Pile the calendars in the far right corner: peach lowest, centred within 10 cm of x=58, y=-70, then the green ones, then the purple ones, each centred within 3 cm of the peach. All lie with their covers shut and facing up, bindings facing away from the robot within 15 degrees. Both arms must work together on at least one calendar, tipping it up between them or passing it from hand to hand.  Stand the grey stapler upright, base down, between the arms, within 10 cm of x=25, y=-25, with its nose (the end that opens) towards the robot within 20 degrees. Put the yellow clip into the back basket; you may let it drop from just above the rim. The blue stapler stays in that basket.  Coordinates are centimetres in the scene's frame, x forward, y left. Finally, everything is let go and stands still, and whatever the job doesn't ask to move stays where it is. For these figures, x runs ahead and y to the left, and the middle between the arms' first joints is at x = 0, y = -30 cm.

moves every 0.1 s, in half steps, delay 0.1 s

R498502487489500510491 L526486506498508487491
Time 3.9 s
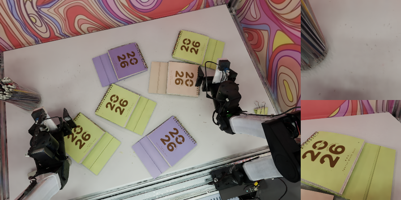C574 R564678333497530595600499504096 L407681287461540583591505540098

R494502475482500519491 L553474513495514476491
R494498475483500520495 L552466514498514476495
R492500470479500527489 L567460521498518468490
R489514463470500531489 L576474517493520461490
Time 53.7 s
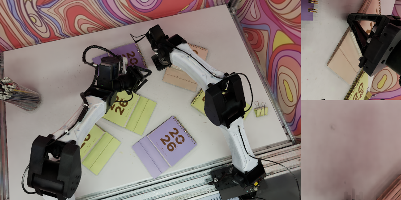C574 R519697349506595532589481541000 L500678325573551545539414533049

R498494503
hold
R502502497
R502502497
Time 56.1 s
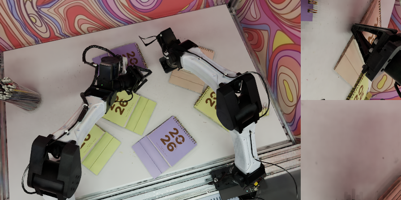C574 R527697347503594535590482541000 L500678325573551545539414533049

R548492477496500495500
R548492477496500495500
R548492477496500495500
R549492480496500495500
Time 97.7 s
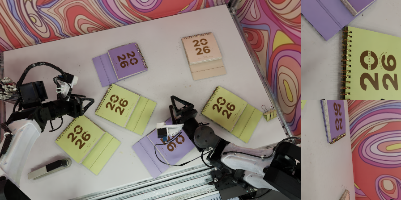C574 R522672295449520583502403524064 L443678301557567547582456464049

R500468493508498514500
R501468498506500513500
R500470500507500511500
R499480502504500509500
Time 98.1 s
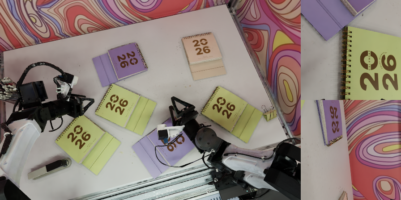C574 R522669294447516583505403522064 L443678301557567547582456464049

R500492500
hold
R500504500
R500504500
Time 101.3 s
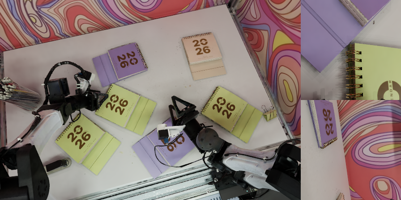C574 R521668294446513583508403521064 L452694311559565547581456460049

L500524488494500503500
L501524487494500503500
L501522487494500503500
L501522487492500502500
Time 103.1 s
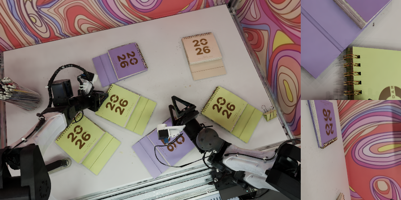C574 R521668294446513583508403521064 L454695312557564551582461458026

L515516470484500495493
L513516470486500496488
L513516470485500498489
L513516470487502499491
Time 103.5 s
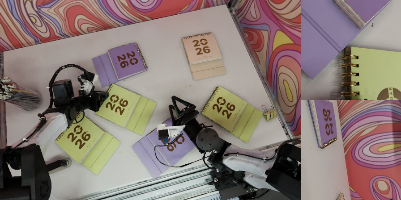C574 R521668294446513583508403521064 L455695312557564551582459460020

L513516470487504502492
L513516470487506502492
L513516470487506502492
L510514471487506502482
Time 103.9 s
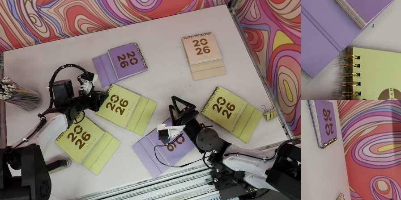C574 R521668294446513583508403521064 L455696312557564551582458461019

L507512472487506502490
L506506474487506502490
L505500473487506502490
L505488475489506503490
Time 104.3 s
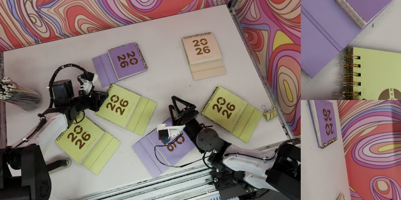C574 R521668294446513583508403521064 L455696312558564551582457461018

L505474475492506502490
L503446479494506503490
L502416485496506502490
L501408494
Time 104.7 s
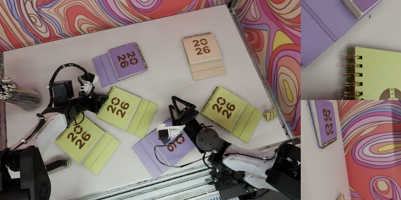C574 R521668294446513583508403521064 L455695308558568546582455464015

L502382504507502500490
L502354517515502497490
L500358528521500496490
L499342537525500494490
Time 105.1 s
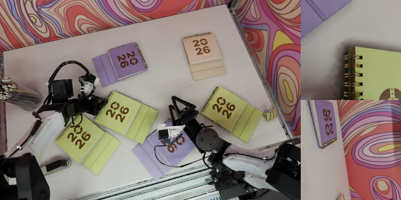C574 R521668294446513583508403521064 L456691304556574538583454467015

L498356547523488493490
L496364562521476492490
L493368575522466490490
L492368581524460491490
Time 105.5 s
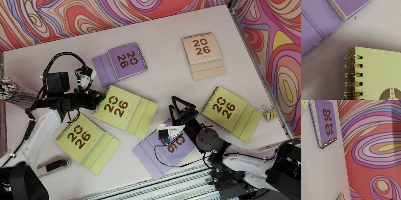C574 R521668294446513583508403521064 L455683307553575540585455471015

L492376572527468490490
R482494492509494493500 L491374574529470489490
R467492485516490489500 L491374574529470489490
R469490486515492490500 L492374569531478490490
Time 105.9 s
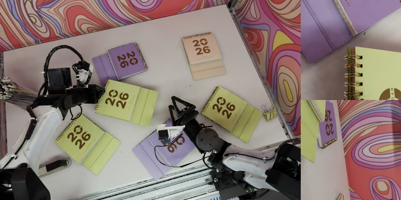C574 R521668293445513583507402520064 L454681311546576545588455486015

R469486489518492492500 L495376569533478491490
R481480496515496497500 L495386560533484491490
R477480496516496496500 L496394551533490491490
R475480495516496496500 L497394549533494491490
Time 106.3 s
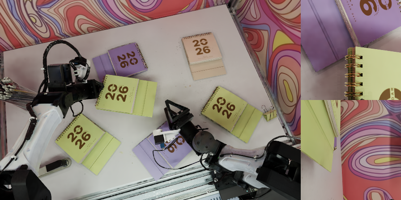C574 R516668291441512580500401515064 L454678315541577549590456494015

R474482494516496496500 L498392547534496490490
R478486494514496496500 L498392547534496490490
R481486496514498496500 L499392548536498491490
R483484497514498496500 L501400542533498491490
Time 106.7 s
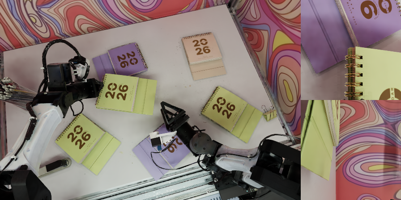C574 R512667289439509578497400509064 L453676316541576551589456495015

R481486496514498496500 L503418530527500493490
R485486498511498497500 L504448516517502494490
R488490500508500498500 L503480506506502497490
R495490501507500500500 L500504500
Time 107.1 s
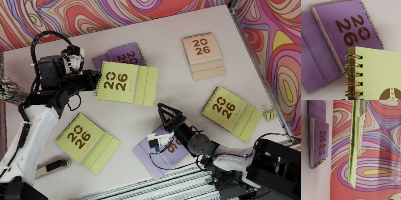C574 R510666288437507577495400505064 L454664321543566561588454488015

R496492502 L498512496
R497494501 L495514497
R497496501 L495514497
R497496501 L497512498
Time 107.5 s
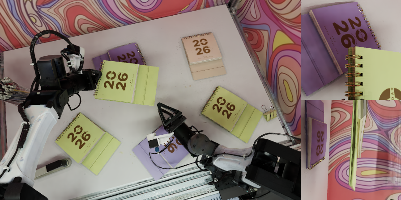C574 R510665288437506577494400503064 L455663321544566561588454488015

R497496501 L498512496
R497496501 L498512496
L499512497
L499512497
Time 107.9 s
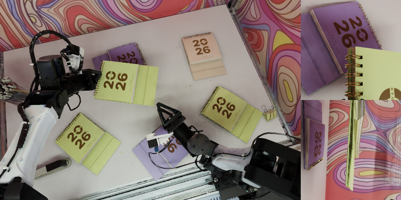C574 R509665288437505577495400502064 L454663321543566561588454488015

L498510499
L498510499
L500508500
L500508500
L500508500
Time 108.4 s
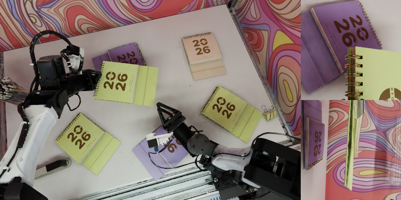C574 R509665289437505578495400502064 L454664321543567561588453488015

L500506500
hold
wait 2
R482504503493500505500
R462504506486498508500
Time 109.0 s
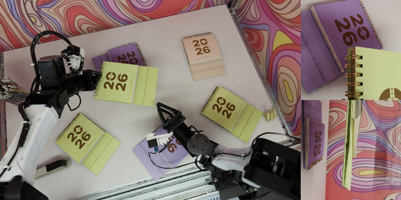C574 R509665289437504578495400502064 L454664321543567560588453489015

R455506518486498508500
R460512528488500505500
R467522536489500498500
R470522540490500497500
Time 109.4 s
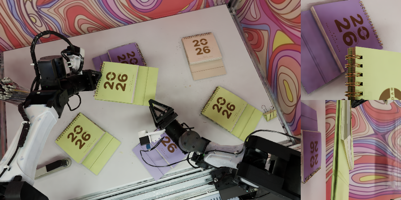C574 R502663291436504577500400504064 L454664321543567560588453489015

R482516531492500498468
R492514514494498499468
R499516502494496499484
R502516501494498499500
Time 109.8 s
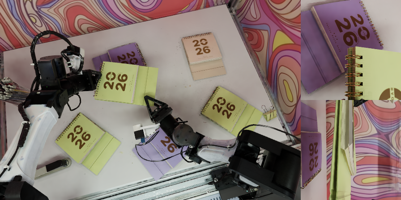C574 R498664295437505578499400505032 L454664321543567560588454489015

R502514501494498499500
R503512502494498499500
R503512502495498497478
R502510501497500498478
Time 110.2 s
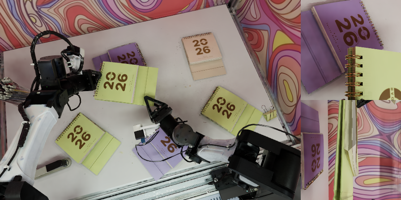C574 R498665296437506577499400507027 L454664321543567560588454489015

R501506498498500499488
hold
hold
hold
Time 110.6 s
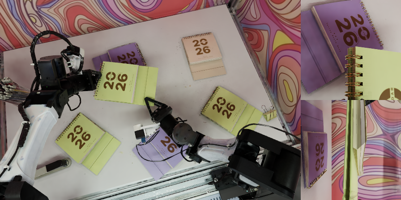C574 R499666296437508577498400508010 L454664321543567561588453489015

R501496498502500501490 L500500500500500500509
R501496498502500501490
R502496501501500503494
R502500501500500500495
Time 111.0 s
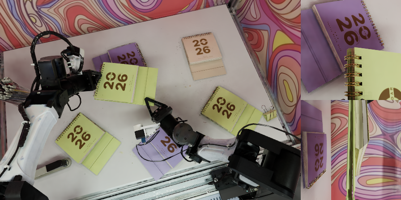C574 R499666296437507577498400508006 L454665321543567560588453490015

R502500501500500500495
hold
L495498501502502501514
L492498502502502501511
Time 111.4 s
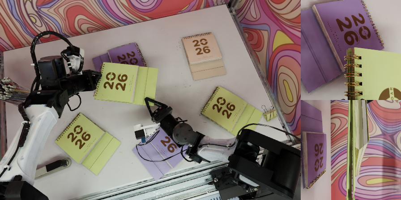C574 R499666296437507577498400508006 L454665321543567560588453490018

L490498501500502500516
R497488501 L486500501498500499510
R496482502503500506495 L482478499498498499505
R496482502504500505495 L480454495
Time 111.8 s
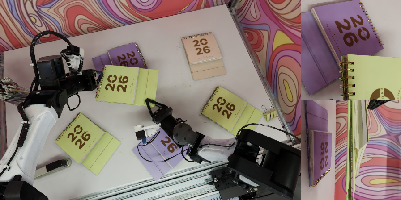C574 R499668295437510577496401510006 L454664321544566561588454487036

R496482502504500505495 L480426491
R496482502504500505495 L480408483
R496482502504500505495 L483418478
R516486516504512505495 L518442469494506499506
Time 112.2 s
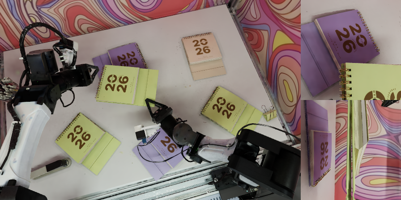C574 R499668295437510577496401510006 L451656323543566562588454487036

R533488531503524502495 L555462462494514499506
R544492540503530499495 L571476463494518499500
R556496547501538498495 L588476464497520498505
R561498550502542497495 L589472467501522498505
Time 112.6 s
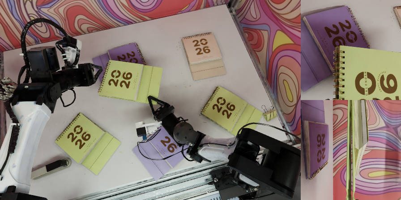C574 R502667298443509581497400509006 L457653320547567558587454483042

R560500547502540497495 L580470470501518498500
R562502548500542496495 L580472470501518498500
R564504549500542496495 L583472470503518499500
R562506545499540495495 L579472472503518499500
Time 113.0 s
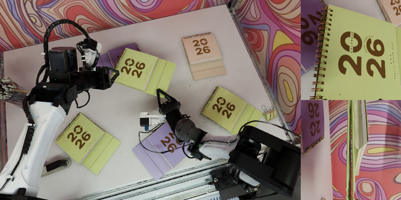C574 R510667305458508591499400508006 L471653317553567552584454473046

R562512545498542492495 L580474475503518499500
R564518545496542491495 L579474477504518498500
R561522543494540490495 L574476481503516499500
R564524542495542488495 L578484481503518499500
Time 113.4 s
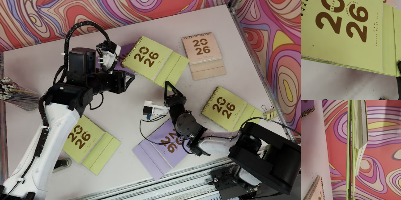C574 R518665312476506597500400506006 L485652313559566547581454463046

R565524540494542487495 L582490483501518498500
R561524538493540489495 L576500484500518500500
R572524543493544489495 L550506490497512501500
R579526547493550489495 L524502495
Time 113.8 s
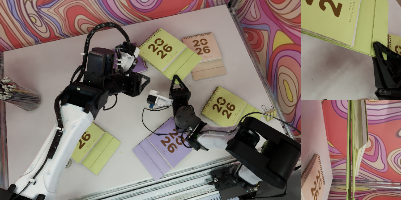C574 R527666318494507600499400507006 L498650310564565542576454454046

R561526534493540489495 L506498501
R567530532491542488495 L502496501
R572530535491544488495
R559528530492536490495
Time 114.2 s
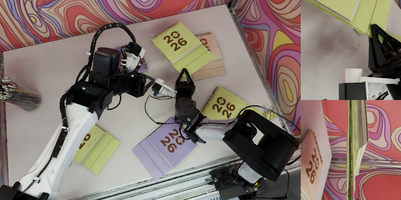C574 R535667325514507599498400507006 L500650310565564541575455452046

R564534529490540489495 L500506496
R560538524487538490495 L499506495
R558540524485536489495 L499504497
R557544522485534489495
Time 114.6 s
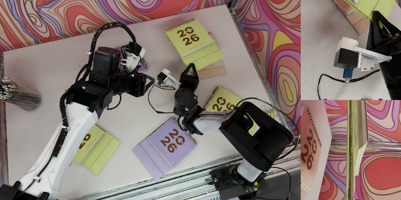C574 R543669331531507595498400508006 L500650310564565540575455453046

R550544513485530489495
R540544507485524489495
R535540504485520489495
R531534502487518490495
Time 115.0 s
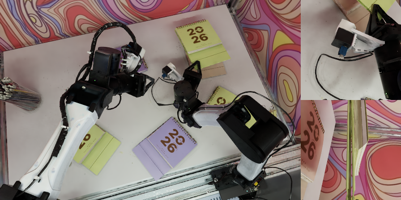C574 R549672335541510590498401511006 L500650310564565540576454453046

R528532503489518491495
R527532502489518491495
R528532500489516491495
R528532500487516490495
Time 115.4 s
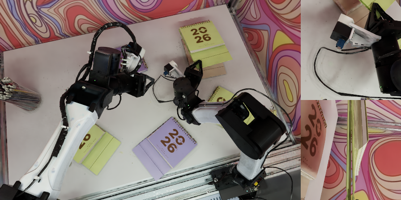C574 R551674336546511588498401513006 L500650310564565540576454453046

R525528496489514491495
R519524495489512491495
R514522492491510492495
R514522492491510492495
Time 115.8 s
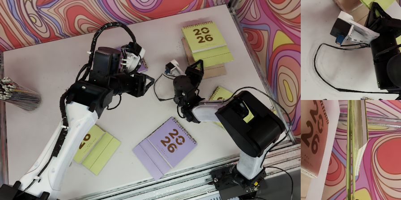C574 R553675337548511587498401514006 L500650310564565540576454453046

R514520492491508492495
R514520492491508492495
R512518491491508492495
R509514493494506494495
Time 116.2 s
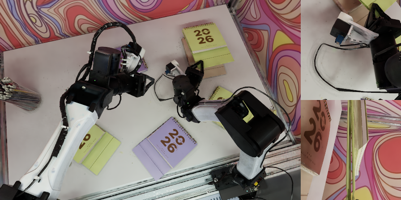C574 R553676337550512586497401516006 L500650310564565540576454453046

R506508497496504495495
R503502499
hold
hold
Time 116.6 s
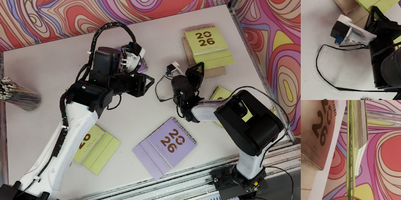C574 R554678336552513584495402519006 L500650310564565540576454453046

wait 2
R496516495504500500495
R492534493506502501495
R492544493
R494540494
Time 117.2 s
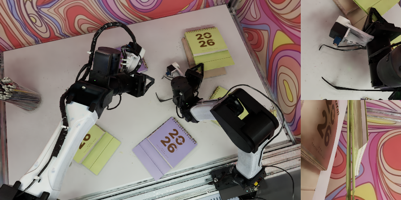C574 R555682336554513583495402519006 L500650310564565540576454453046

R492514498507498504495
R491498499509498505495
R491488499507498504514
R492482498503498502514
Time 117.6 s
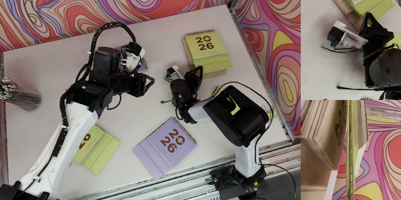C574 R555685336554512583495402517007 L500650310564565540576454453046

R491488495498498503514
R490498494493496505500
R491502492489496507500
R489504491485494510500
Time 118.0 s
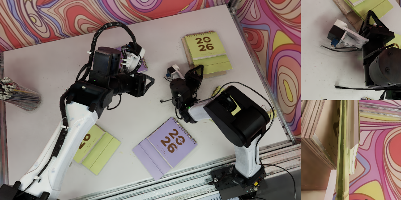C574 R555685335556513582497402517021 L500650310564565540576454453046

R486508487485494510500
R486514485483492509500
R482512468485492505506
R480506458488492505506
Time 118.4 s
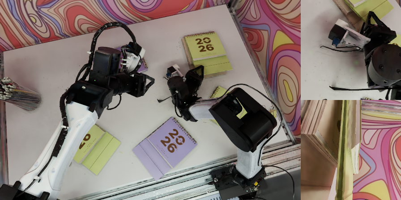C574 R556686334556519581502402521022 L500650310564565540576454453046

R481500454491492504500
R491502460493494500500
R500506461492496498500
R502506462491498495500
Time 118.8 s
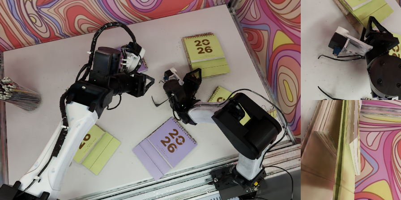C574 R552685330553522582504403523027 L500650310564565540576454453046

R502502462493498496500
R500496465495498497500
R502498464495498497500
R502498464494498494500
